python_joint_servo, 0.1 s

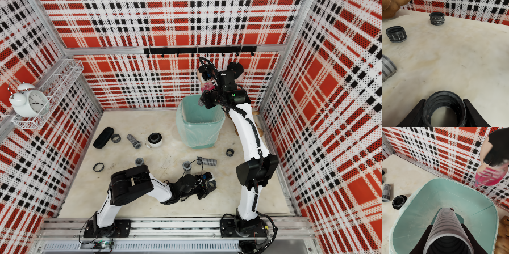R joints 13 109 126 -56 -16 -12, 483 -146 351, 68 43 -60, 54 -84 0, 36. L joints -68 124 51 50 1 0, 195 -180 23, 33 -86 -39, -93 -37 1, 44. Camera -129 -86 890, 63 1 -78, 0 -100 -2
right.servo_j([0.235, 1.895, 2.203, -0.969, -0.277, -0.210])
right.gripper.move(0.036)
left.servo_j([-1.182, 2.167, 0.890, 0.874, 0.019, 0.004])
left.gripper.move(0.044)

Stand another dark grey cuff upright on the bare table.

right.servo_j([0.229, 1.913, 2.215, -0.955, -0.302, -0.219])
right.gripper.move(0.062)
left.servo_j([-1.176, 2.183, 0.887, 0.916, 0.005, 0.009])
left.gripper.move(0.068)
